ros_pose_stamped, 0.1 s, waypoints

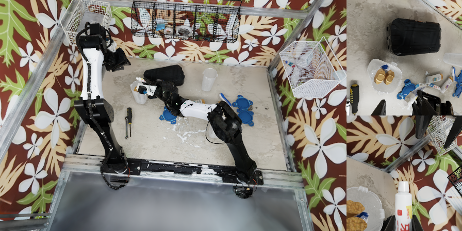R 400 220 204, 61 79 -5, 53 -37 76, 18. L 424 307 285, 43 -35 -83, 25 -84 49, 38. Camera -178 43 944, 47 2 -88, 7 -100 2
right_pose: {position: {x: 0.3998, y: 0.2200, z: 0.2037}, orientation: {x: -0.456, y: -0.562, z: -0.690, w: 0.016}}
right_gripper: {position: 0.0182}
left_pose: {position: {x: 0.4242, y: 0.3071, z: 0.2850}, orientation: {x: 0.940, y: 0.179, z: 0.186, w: 0.222}}
left_gripper: {position: 0.0384}

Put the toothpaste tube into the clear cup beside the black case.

right_pose: {position: {x: 0.4102, y: 0.2148, z: 0.2437}, orientation: {x: -0.470, y: -0.475, z: -0.741, w: 0.066}}
right_gripper: {position: 0.0148}
left_pose: {position: {x: 0.4085, y: 0.2759, z: 0.2970}, orientation: {x: 0.876, y: 0.322, z: 0.114, w: 0.340}}
left_gripper: {position: 0.0396}
